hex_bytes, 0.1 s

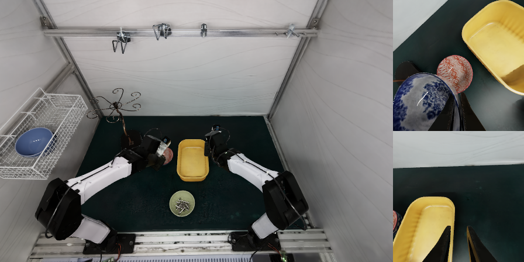R 88 734 540, -7 64 77, 100 7 3, 29. L -178 753 479, 16 79 59, 80 25 -55, 8. Camera 883, 1 76 65, 100 -1 0

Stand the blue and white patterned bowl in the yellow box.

7E189278F81A7CF79F9EB87788283C76F8308AEFFF
